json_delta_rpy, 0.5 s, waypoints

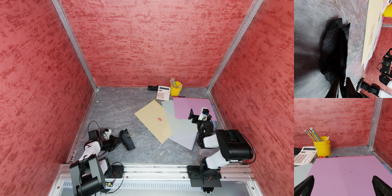R 367 -323 148, 99 -11 -4, -11 -99 -3, 91. L 182 238 46, 44 -69 -58, 33 -47 82, 9. Camera -127 60 897, 64 0 -77, 0 -100 1

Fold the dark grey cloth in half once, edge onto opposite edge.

{"right": {"position": {"x": 0.0, "y": 0.0, "z": 0.1}}, "left": {"position": {"x": 2.8, "y": -2.8, "z": 7.4}, "rotation": {"roll": -1.3, "pitch": -5.8, "yaw": -1.8}, "grip": 0.00}}
